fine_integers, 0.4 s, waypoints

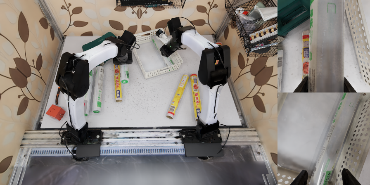R 484 -160 117, 39 15 -91, 64 -76 15, 56. L 410 96 123, 44 1 -90, 7 -100 2, 48. Camera -194 17 839, 48 -1 -88, -1 -100 0
48353,-16010,11715,-28619,-10926,-6743,5580,41000,9552,12279,30545,1190,7136,4780

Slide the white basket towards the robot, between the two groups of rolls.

43117,-15491,12769,-23389,-18970,-4359,4870,42249,20556,14795,30638,27,7266,3495
